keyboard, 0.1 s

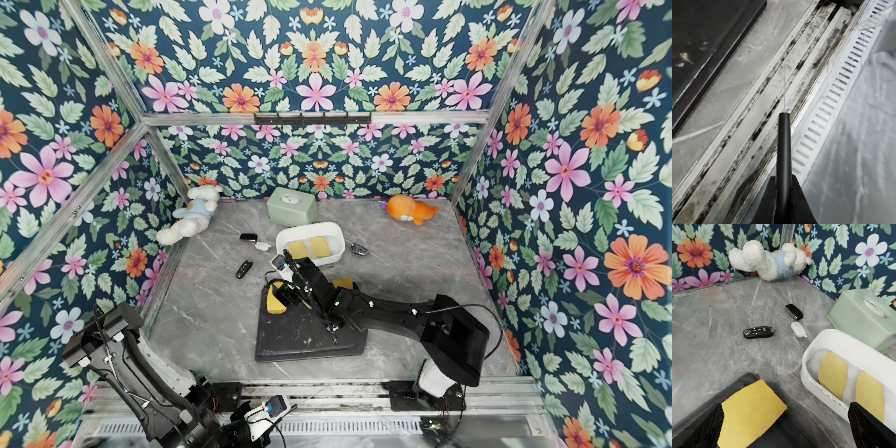R -148 706 389, -64 42 65, 64 -17 75, 89. L -148 797 53, 57 76 33, 51 -1 -86, 9. Camera 889, 0 78 63, 100 1 0

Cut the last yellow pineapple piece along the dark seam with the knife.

R> d4 q4 l2 L> x9
